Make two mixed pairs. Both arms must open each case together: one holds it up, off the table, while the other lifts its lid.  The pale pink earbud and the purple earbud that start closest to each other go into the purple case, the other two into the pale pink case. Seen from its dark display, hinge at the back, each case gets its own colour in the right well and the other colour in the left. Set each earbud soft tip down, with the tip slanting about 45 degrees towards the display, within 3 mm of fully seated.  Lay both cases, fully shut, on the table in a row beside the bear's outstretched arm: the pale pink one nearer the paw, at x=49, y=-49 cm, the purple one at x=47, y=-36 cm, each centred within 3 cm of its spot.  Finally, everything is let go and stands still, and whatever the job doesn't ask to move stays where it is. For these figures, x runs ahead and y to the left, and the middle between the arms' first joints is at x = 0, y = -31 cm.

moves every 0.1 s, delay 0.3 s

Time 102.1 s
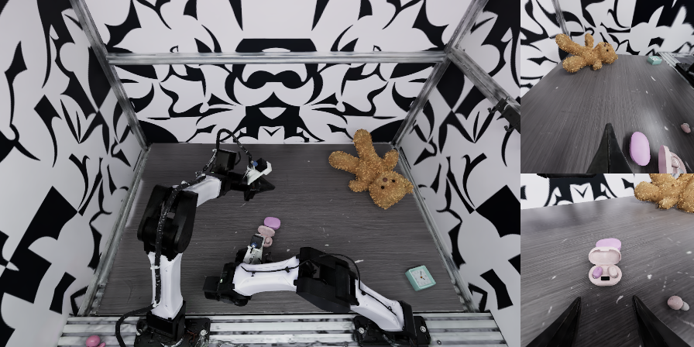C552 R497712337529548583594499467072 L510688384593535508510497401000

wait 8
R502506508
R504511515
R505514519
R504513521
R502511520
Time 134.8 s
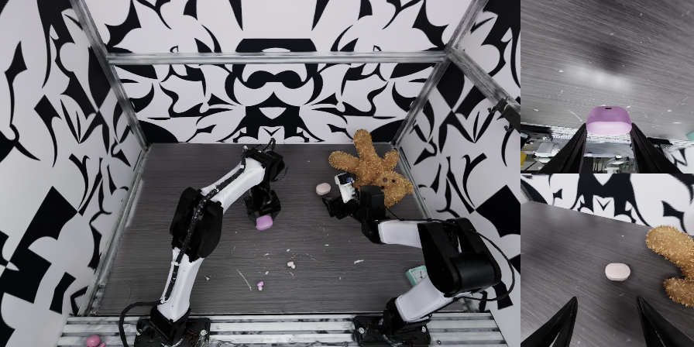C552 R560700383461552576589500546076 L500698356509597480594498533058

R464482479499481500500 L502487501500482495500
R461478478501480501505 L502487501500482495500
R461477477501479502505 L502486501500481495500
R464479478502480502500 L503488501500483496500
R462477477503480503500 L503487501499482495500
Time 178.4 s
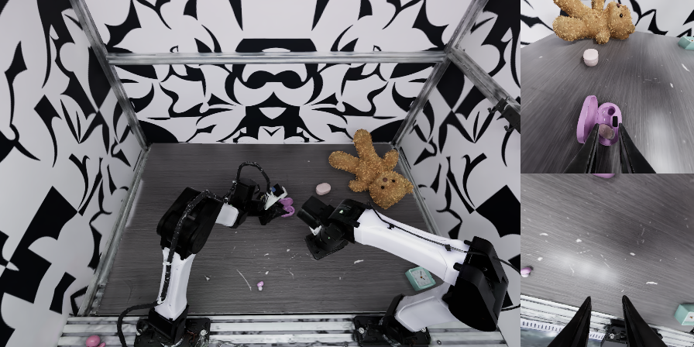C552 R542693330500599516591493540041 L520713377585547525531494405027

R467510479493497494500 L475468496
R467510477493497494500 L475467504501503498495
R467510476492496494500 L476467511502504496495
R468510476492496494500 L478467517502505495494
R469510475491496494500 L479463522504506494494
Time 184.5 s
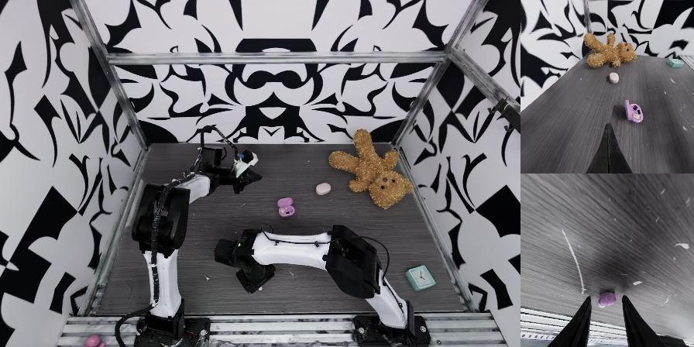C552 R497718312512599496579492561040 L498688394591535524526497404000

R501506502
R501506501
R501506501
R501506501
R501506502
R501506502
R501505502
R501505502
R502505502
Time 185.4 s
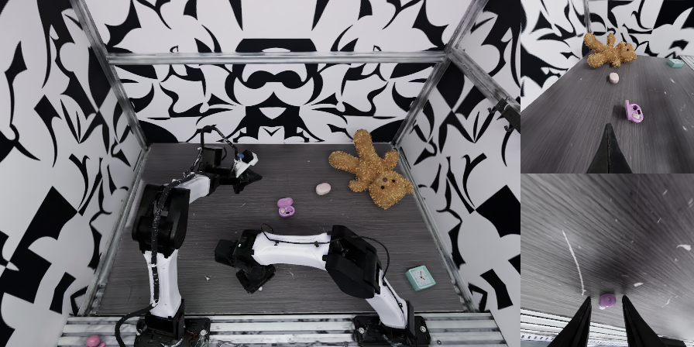C552 R497718312512599496579493561040 L498688394591535524526497404000

R502505502
R502505501
R501504501
R501504501
R501504502
R501504502
R501504502
R501504502
R501504502
R501503501
R501503501
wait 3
R501500500500500500495
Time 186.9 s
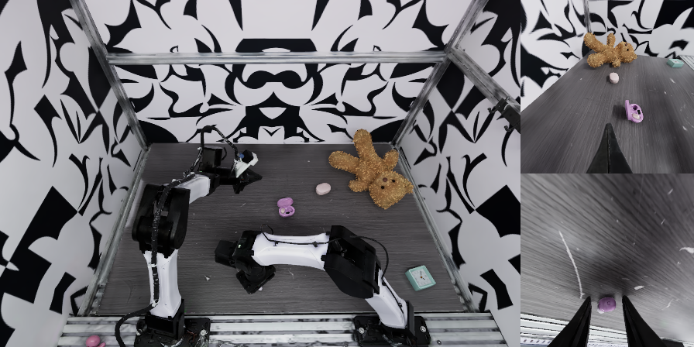C552 R497719312513599497578492562040 L498688394591535524526497404000

R501500500500500500495
R500500500500500500494
R500499500500500500494
R500499500500500500494
R500499500500500500494
R500499500500500500494
R500499500500500500494
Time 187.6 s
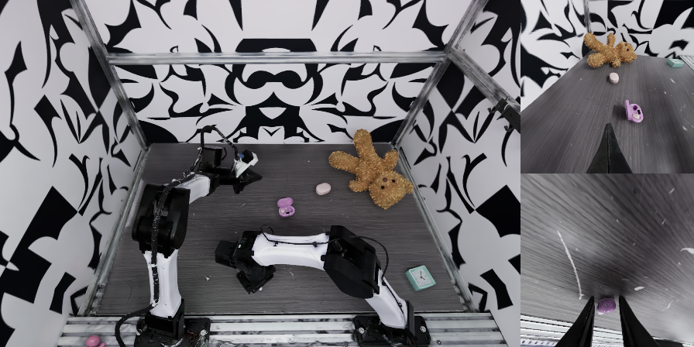C552 R497720313513599497578492562031 L498688394591535524526497404000

R500499500500500500494
R500499500500500500494
R500499500500500500494
R500499500500500500494
R500499500500500500495
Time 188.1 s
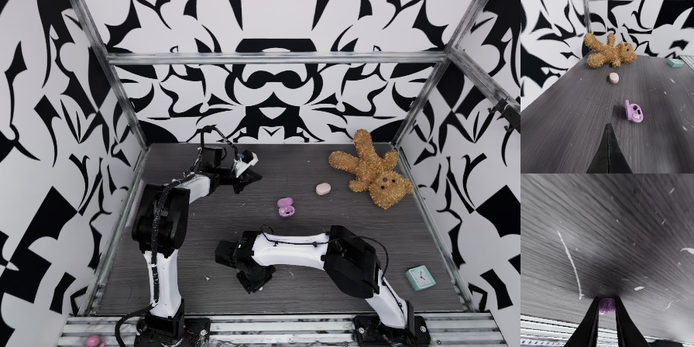C552 R497720313513599497578492562021 L498688394591535524526497404000

R500499500500500500495
R500499500500500500507
hold
R499479504500499502500
R499459507500497504500
R504458518498492510500
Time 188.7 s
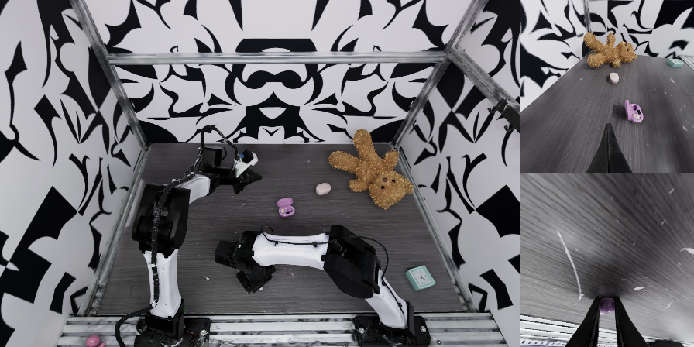C552 R497720313513599497578492562020 L498688394591535524526497404000

R509461529497487516500
R515468536496484521500
R514477536496481523500
R507483533497479526500
R502485531498477528500
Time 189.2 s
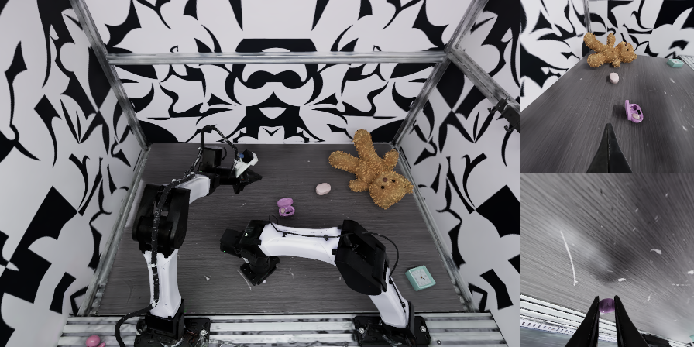C552 R501713318509600495574497568020 L498688394591535524526497404000

R500483532500477529500
R499481534502477530500
R499479534503477531500
R500479534504476531500
R501479533506477531500
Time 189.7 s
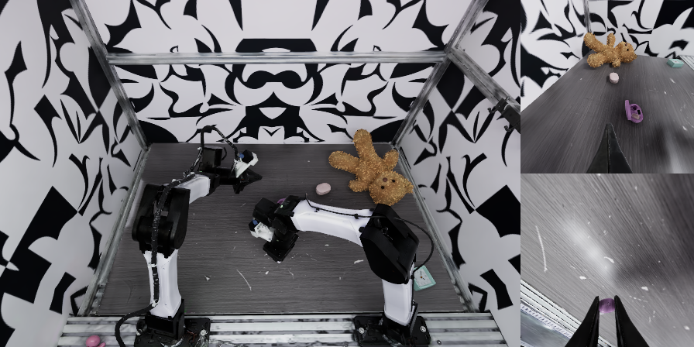C552 R512711332489599488558516580020 L498688394591535524526497404000

R501478533507477532500
R502477532508477532500
R501476533509478532500
R502478533509478532500
R501480533510479531500
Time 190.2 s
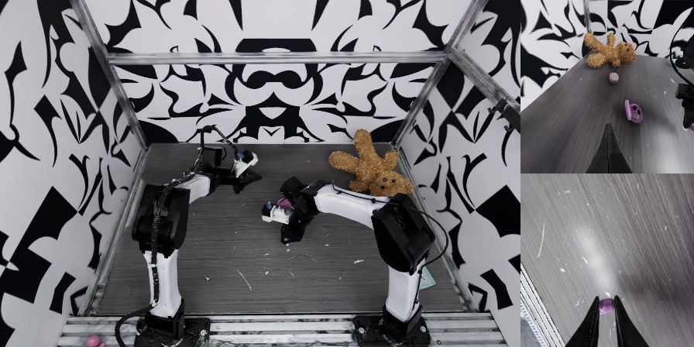C552 R519710346466592483534529590020 L498688394591535524526497404000

R501483534510479531500
R503483533510480531500
R504482532511481531500
R505481531511483531500
R501482519508487524500
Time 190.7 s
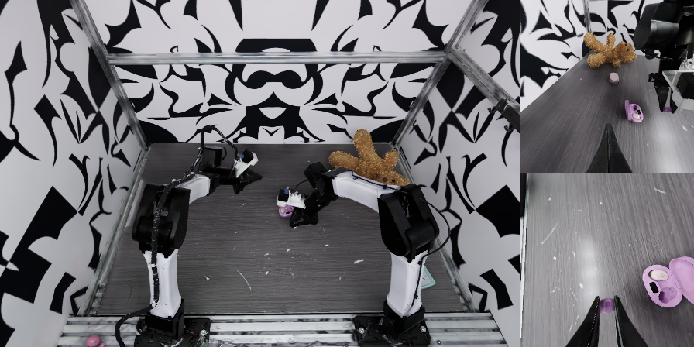C552 R525708361443580482506526596020 L498688394591535524526497404000

R500482516507488523500
R499482513506490521500
R500482515506491521500
R501484511504494518500
R501487509503495516500
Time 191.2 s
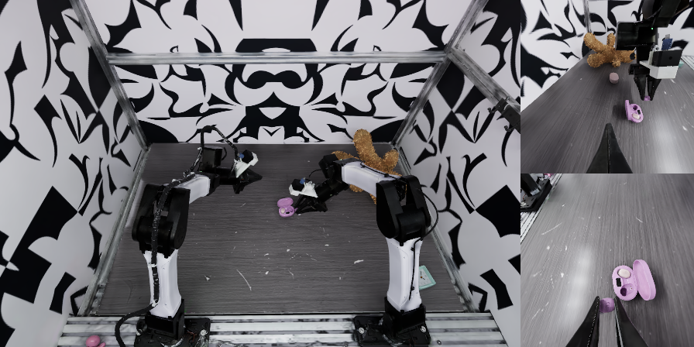C552 R530707372428567479485515598019 L498688394591535524526497404000

R499490507502496514500
R498492506501497513500
R499493506501498512500
R500493507500498512500
R500492508501499512500
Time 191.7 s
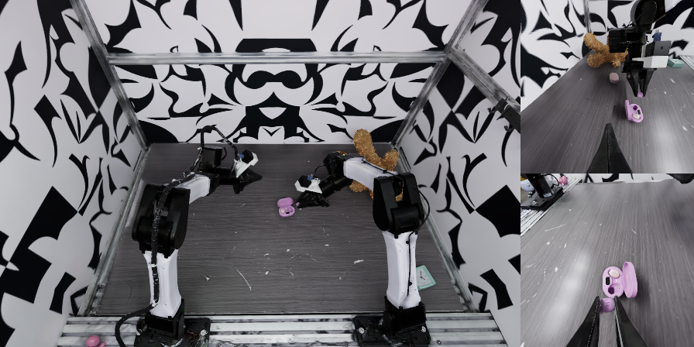C552 R531707377422558477475506597019 L498688394591535524526497404000

R500492508500499511500
R499491504499500510500
R497489503499500508500
R496488501498501507500
R496488501498501507500
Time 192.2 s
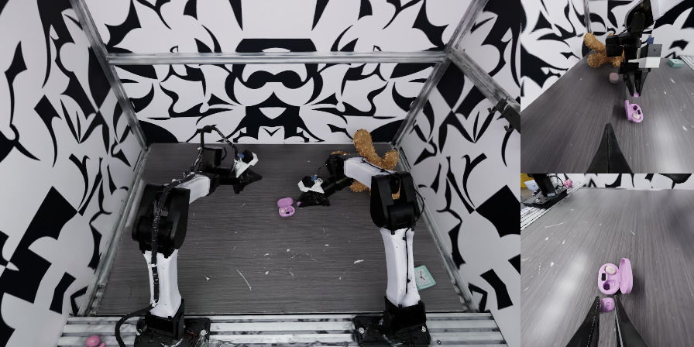C552 R533709379419554476472501596019 L498688394591535524526497404000

R496488501498502507500
R496488501498502507500
R496488502498502506500
R496489502498502506500
R496489501498502506500
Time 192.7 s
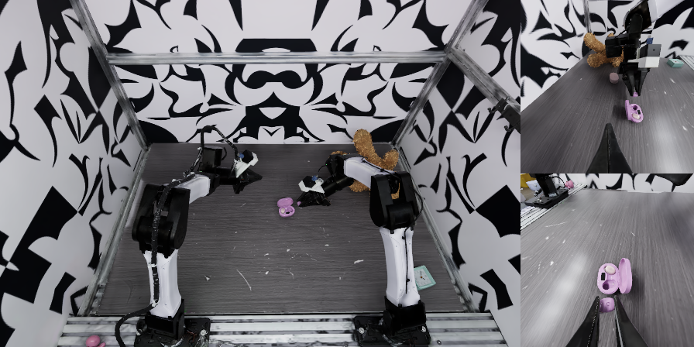C552 R533709380419553475471500596019 L498688394591535524526497404000

R497489502498502506500
R496489501498502506500
R496489501498502506500
R496489501498502506500
R496489501498502506500
R496489501498502506500
R497490501498501506500
R498492501498501504500
R499494501
R500496502
R501496502
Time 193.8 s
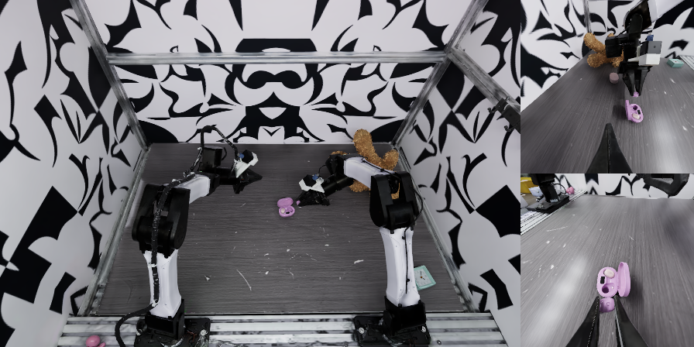C552 R532707379417549475471500596019 L498688394591535524526497404000

R501497502
R501497501
R501498501
R501498501
R501498501
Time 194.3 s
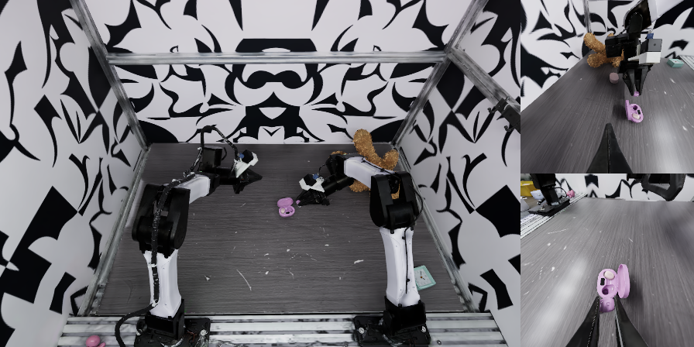C552 R532706379416548475472501596019 L498688394591535524526497404000

R492499499499503501500
R486501497499504501500
R481502494499505501500
R480495496501505501500
R479486501504504502500
R483484505506503502500
R488488506506502502500
R491494504505502502500
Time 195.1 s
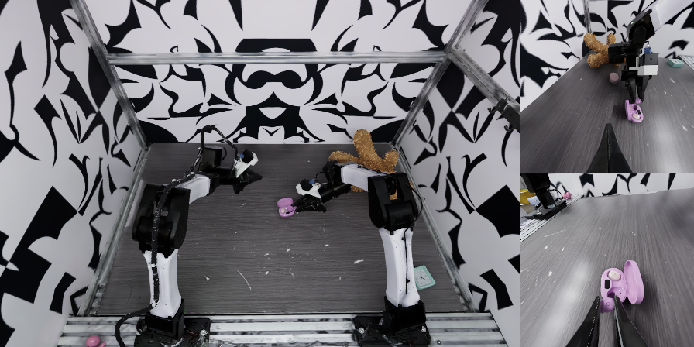C552 R529712376415547476477508597019 L498688394591535524526497404000

R492496503504501502500
R492496502504500501500
R492494502505500501500
R493494500504499501500
R494494499504499501500
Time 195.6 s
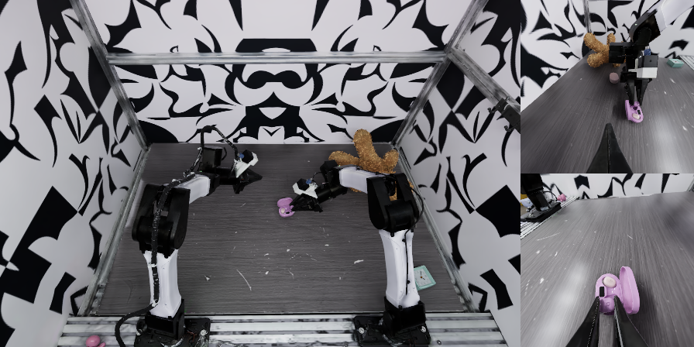C552 R526712378414547480480507598019 L498688394591535524526497404000

R495494499503499500500
R495494499503499500500
R495494498503499500500
R495494498503499500500
R495494498503499500500
R495494499503499500500
R495494499503499500500
R495494499
R497494499
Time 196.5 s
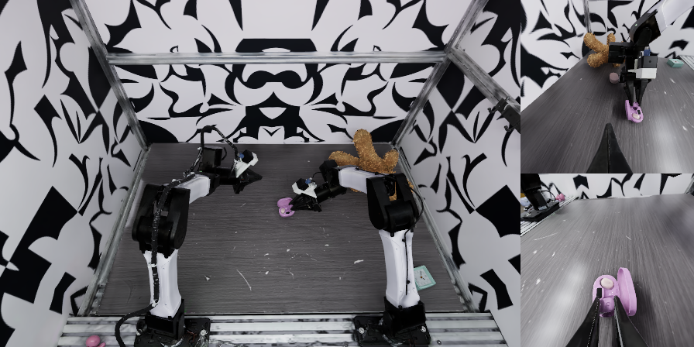C552 R526712378414546480481505598019 L498688394591535524526497404000

R497494500
R497494500
R497493500
R497493500
R497493500
R497493500
R497493500
R498493500
R499494501
R500496501
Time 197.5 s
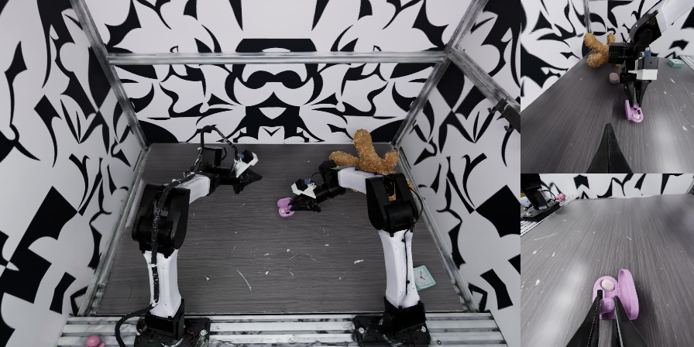C552 R525713378414546480480505598019 L498688394591535524526497404000

R500498501
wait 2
R500502500
R500505500
R500505500
R500505501
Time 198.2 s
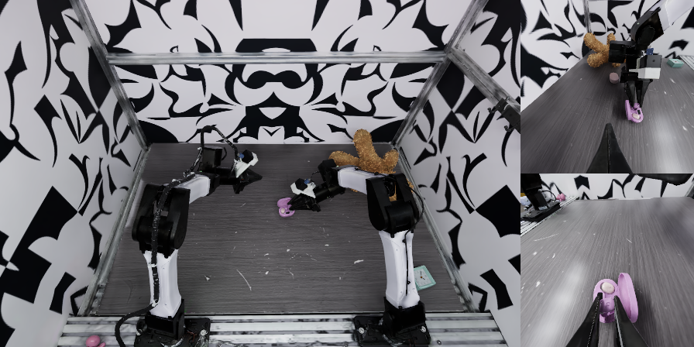C552 R524711378414546480480504598019 L498688394591535524526497404000

R500507501
R500510500
R500512499
R500512499
R500511499
